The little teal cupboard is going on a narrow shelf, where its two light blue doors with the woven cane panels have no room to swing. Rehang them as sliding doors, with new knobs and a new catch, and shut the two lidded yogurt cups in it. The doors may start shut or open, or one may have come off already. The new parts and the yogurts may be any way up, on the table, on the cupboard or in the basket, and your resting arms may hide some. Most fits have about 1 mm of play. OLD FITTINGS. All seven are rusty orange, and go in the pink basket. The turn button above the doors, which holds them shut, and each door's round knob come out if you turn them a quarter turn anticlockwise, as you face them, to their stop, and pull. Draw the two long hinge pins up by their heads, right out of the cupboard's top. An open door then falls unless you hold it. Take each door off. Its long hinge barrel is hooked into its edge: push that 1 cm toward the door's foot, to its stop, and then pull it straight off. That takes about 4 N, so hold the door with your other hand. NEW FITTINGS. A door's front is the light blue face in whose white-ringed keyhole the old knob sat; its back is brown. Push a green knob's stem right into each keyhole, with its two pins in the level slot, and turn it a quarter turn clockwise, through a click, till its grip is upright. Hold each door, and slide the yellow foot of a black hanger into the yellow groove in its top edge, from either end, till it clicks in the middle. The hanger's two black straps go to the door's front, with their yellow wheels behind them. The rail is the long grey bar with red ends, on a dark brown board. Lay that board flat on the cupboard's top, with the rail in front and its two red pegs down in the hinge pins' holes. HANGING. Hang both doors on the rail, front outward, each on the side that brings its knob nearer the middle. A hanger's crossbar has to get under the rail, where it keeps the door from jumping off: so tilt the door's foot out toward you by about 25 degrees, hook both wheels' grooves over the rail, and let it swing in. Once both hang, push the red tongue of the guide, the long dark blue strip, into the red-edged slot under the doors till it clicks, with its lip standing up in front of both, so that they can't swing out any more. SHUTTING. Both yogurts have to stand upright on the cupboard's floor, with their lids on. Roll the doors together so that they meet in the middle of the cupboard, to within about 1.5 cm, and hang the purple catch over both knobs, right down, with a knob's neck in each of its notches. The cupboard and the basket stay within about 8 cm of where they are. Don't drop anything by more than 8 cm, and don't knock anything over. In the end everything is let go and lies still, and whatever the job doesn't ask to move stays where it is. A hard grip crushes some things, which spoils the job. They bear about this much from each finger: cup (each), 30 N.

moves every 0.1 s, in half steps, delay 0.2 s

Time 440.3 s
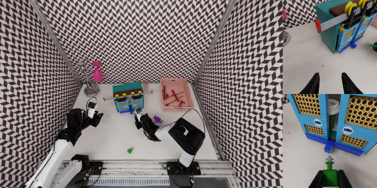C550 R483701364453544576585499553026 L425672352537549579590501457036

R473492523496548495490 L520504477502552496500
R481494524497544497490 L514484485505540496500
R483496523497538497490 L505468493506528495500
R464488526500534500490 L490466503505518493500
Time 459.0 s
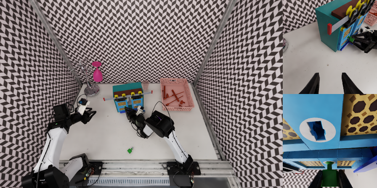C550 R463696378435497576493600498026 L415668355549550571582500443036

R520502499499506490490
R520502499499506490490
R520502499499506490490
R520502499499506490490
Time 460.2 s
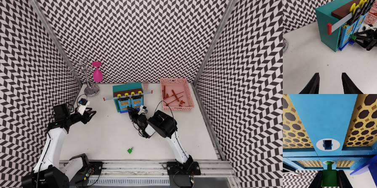C550 R467696378438500579499600499026 L415668355549550571582500443036

R496502495
R496502495
R496502495
R496502495500496500518
R496502495500496500518
R496502495500496500516
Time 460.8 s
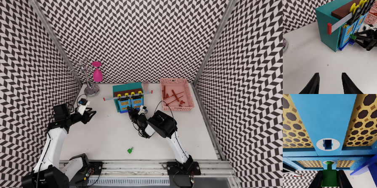C550 R467696378439500579499600499027 L415668355549550571582500443036

R495494497
R492490497
R493490498
R493490498
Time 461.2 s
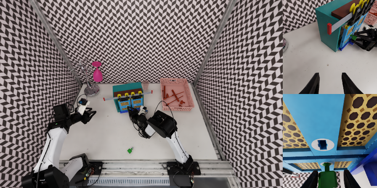C550 R468698378439502579500600497043 L415668355549550571582500443036

R494490500
R496490498
R497492500
R498492501
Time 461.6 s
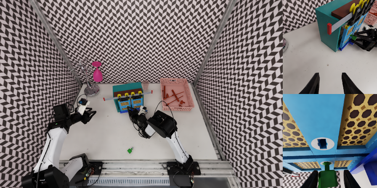C550 R468698378438502579500600497043 L415668355549550571582500443036

R498494501
hold
hold
hold
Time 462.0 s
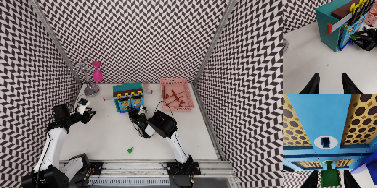C550 R467697378438501578499600498043 L415668355549550571582500443036

R504498483
R507498465500502500500
R513510439492500497500
R515518419484498490500
R509508437486498493500
R511512448477496488500
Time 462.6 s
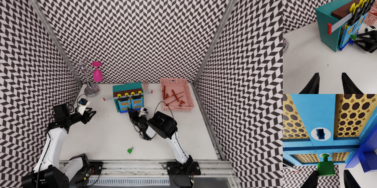C550 R469699373437504578501600496043 L415668355549550571582500443036

R515530456466494479500
R520540441454492471500
R517542430449486468500
R515548422445484466500
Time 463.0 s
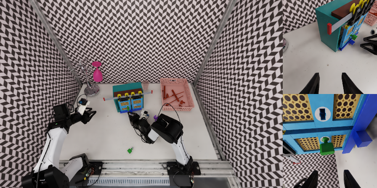C550 R470697365435513575506599488043 L415668355549550571582500443036

R519562418441484461500
R525570415439484460500
R527570414439484460500
R526560417441484461500
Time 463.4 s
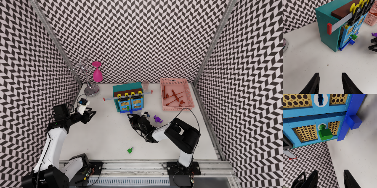C550 R471695356432533566517594471043 L415668355549550571582500443036

R522548418443484464500
R522540418445484466500
R525538415445484466500
R528538413445484463500
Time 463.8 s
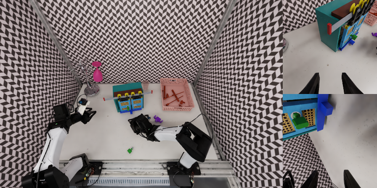C550 R473698347433556549532581452043 L415668355549550571582500443036

R530536412445484463500
R531534410446484465495
R534532410446484465495
R535530409446484465500
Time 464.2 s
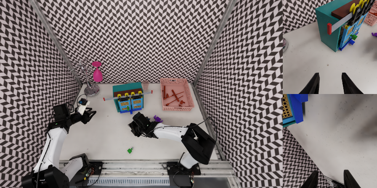C550 R474700338439573530546564439042 L415668355549550571582500443036

R535528409445484463500
R534532408443484462500
R537534408445484463500
R537532423456488467500
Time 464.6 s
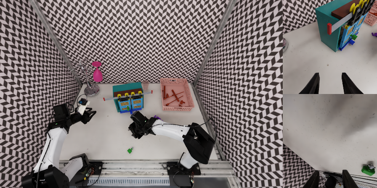C550 R475700329445583510557545432038 L415668355549550571582500443036

R537528429461488470500
R533522437465490472500
R529520441468490475500
R528518447471490478500
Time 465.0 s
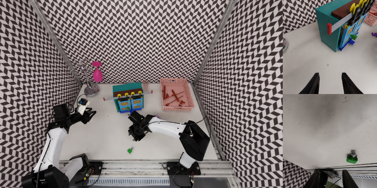C550 R477702322454588491565527428038 L415668355549550571582500443036

R526516454475492480500
R523516456475492480500
R520514456473492478500
R521516453473490478500
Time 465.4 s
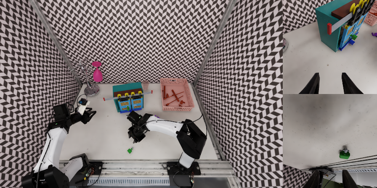C550 R478702318458589482568517429038 L415668355549550571582500443036

R522514455476490478500
R524514461480492480500
R525512468486494483500
R523512472487496485500
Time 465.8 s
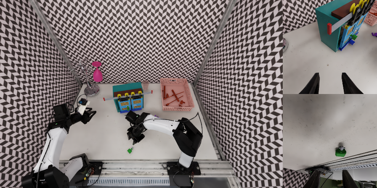C550 R477703315462589475571510430038 L415668355549550571582500443036

R522512473488498486500
R520512475488498486500
R519510479490498488500
R515508484491498489500
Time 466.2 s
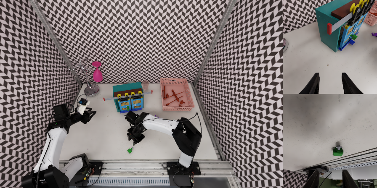C550 R478703314464589472572507430038 L415668355549550571582500443036

R511502491495500494500
R505498496
hold
hold
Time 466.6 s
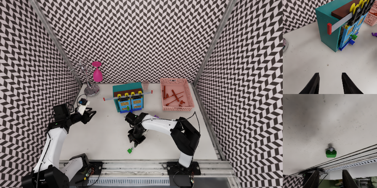C550 R480704312469590468572500431038 L415668355549550571582500443036

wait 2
R494512500
R490524498
R488540495
R491552492
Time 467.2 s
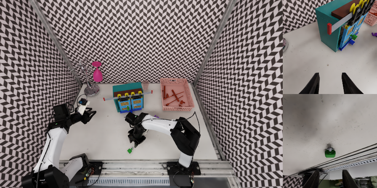C550 R480704311469590468572500431038 L415668355549550571582500443036

R496550493
R496544493
R495538497
R498538494
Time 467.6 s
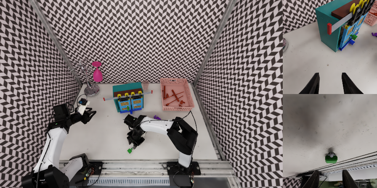C550 R478709310469589468573501432038 L415668355549550571582500443036

R500536494
R502534493
R502532493
R505534493497504497500
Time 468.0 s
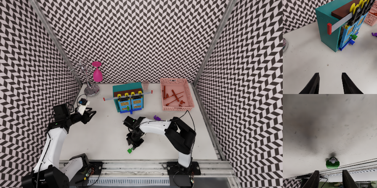C550 R477712310468589468573502432038 L415668355549550571582500443036

R506534492496504495500
R506530495498504494500
R506524495
R506518495
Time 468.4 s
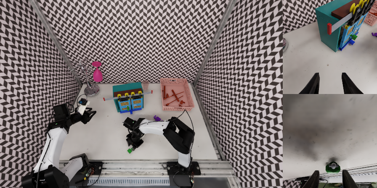C550 R476715309468589468573502432038 L415668355549550571582500443036

R507518496
R509518498
R509516498
R507510499
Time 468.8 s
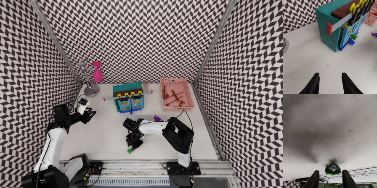C550 R476716309469589468573501431038 L415668355549550571582500443036

R504504502
hold
hold
R501500502501500502462
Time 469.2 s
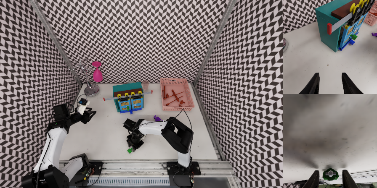C550 R477717308469589467572499431038 L415668355549550571582500443036

R501500502500500500462
R501500502500500500484
R501498502500500500486
R501498502500500500486
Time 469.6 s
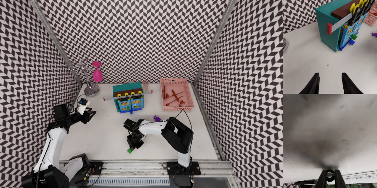C550 R477718308469589468572500431015 L415668355549550571582500443036

R501498502500500500486
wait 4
R504486499
R507472499499502498490
R503444503500500503490
R497416508502500509490
R482398531508500522490
R476394549510500533490
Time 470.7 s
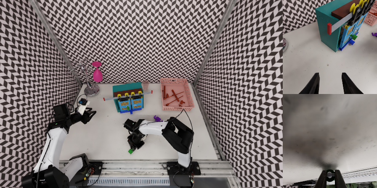C550 R479716307472590466572497431015 L415668355549550571582500443036

R481424540508498528490
R479438547507498533490 L515502495492494491500
R470440554511496541490 L528504492486492483500
R467442554512498542490 L529504491486490483500
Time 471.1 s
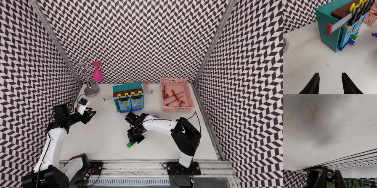C550 R477704314462588471570507429015 L415668355549550571583499444036

R462432567516498549490 L541506486483490477500
R458424570517498554490 L549510484479488473500
R462432564515498548490 L545512485482488476500
R462428569519498550490 L551512486479488473500
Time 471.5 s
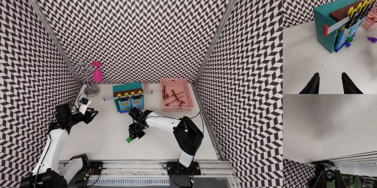C550 R476700321450583474567518428015 L420668354551550570584489446036

R459420572520496554490 L555510484477486470500
R461426562519496547490 L545508488481488474500
R462420569522496550490 L548508488479486473500
R460416573523496554490 L551508488480484470500
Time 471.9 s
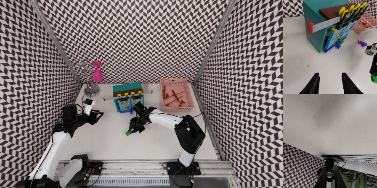C550 R474696331436574479561531427015 L429669351556550566582473450036

R464422565520496548490 L548506488482488476500
R466422574522498550490 L551506488481486472500
R464424578523498551490 L555504490478484469500
R469436566518496543490 L546506492484488475500
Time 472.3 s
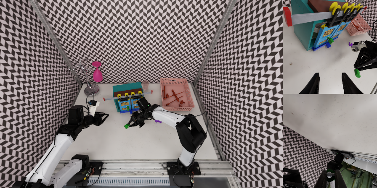C550 R471689340424563484552545428015 L438670349560550563580458457036

R473444555517498535490 L543504492484486475500
R476448539515496530490 L541502496485486476500
R479452534512496526490 L546504492485488476500
R482460528511496522490 L530502495490490482500
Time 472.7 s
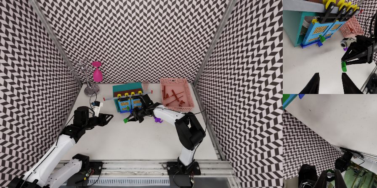C550 R470685348416553488544555429015 L446671346564548560575445464036

R485466523510496518490 L521502497493490485500
R485466516510496515490 L520504499492492488500
R486466515509496513490 L523506493494496490500
R486466515509496513490 L522506495495496491500
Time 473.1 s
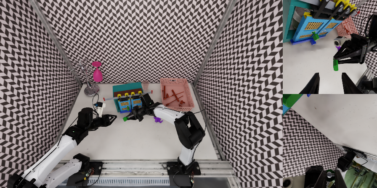C550 R469684350414549489542558430015 L452671345567546558571436470036

R486466515509496513490 L519508494495496494500
R488472513508498512490 L517510496495498494500
R492484509506498508490 L517510496495498494500
R497494505 L517512496495498494500
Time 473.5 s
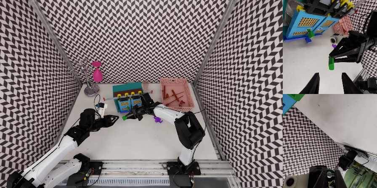C550 R468681351412546489540561432015 L455671343569545557568432472036

L513510497
L507508499
L503508500
L503508500
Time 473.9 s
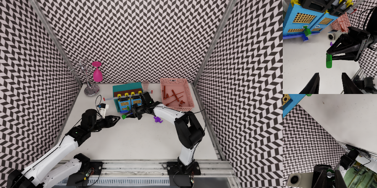C550 R467680352411544489539563433015 L457671343570545556566430473036

L502510499
L502508499
L502508499
hold
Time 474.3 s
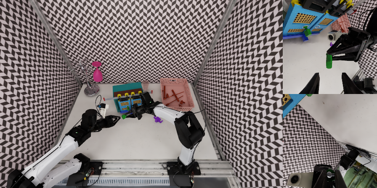C550 R467680352411544489539563433015 L457672343570544556566430474036

hold
hold
hold
hold
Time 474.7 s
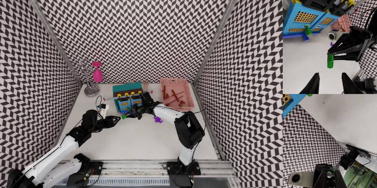C550 R467680352411544489539563433015 L458672343570544556566430474036

hold
L508502506507496499500
L515502514513492497500
L523506520515492495500
L525504526516490494500
L525500529513492494500
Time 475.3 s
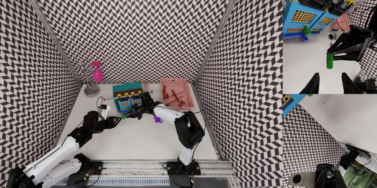C550 R467680352411544489539564433015 L459674343569543558566430472036

L522496529512494495500
L516492528509496495500
L510490521507496496500
L509494513503498497500
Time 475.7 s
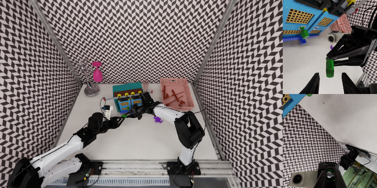C550 R467680351411544489539563433015 L463677345569540561566431471036

L509498513
L510506512
L512506514498500501500
L510502512
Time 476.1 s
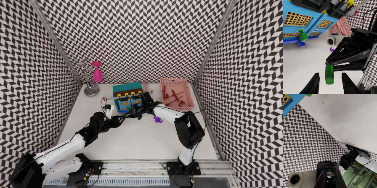C550 R467680351411544489539563433015 L465677347568539562566431471036

L506496510
L505488509
L504484507
L504484507
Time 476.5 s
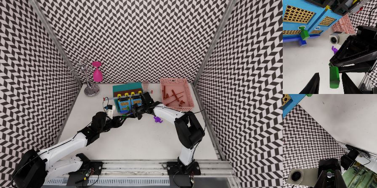C550 R467680352411544489539563433015 L466680348568541561567431472036

L504486507
L504486507
L504486507
L502488506
L500494503
hold
